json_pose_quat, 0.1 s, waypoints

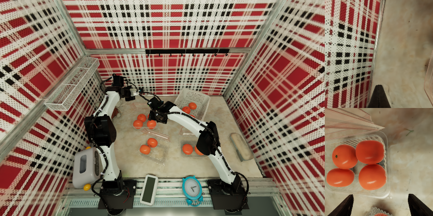R 395 95 126, 36 22 -91, -9 -96 -27, 80. L 571 259 208, 63 -36 -69, -77 -15 -62, 0. Camera -51 54 796, 64 0 -77, -1 -100 0
{"right": {"position": [0.395, 0.095, 0.126], "rotation": [0.126, -0.974, 0.071, -0.175], "gripper": 0.080}, "left": {"position": [0.571, 0.259, 0.208], "rotation": [0.100, -0.656, 0.643, -0.382], "gripper": 0.000}}

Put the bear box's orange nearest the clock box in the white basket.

{"right": {"position": [0.410, 0.130, 0.089], "rotation": [0.130, -0.969, 0.049, -0.203]}, "left": {"position": [0.572, 0.258, 0.207], "rotation": [0.103, -0.655, 0.641, -0.385]}}
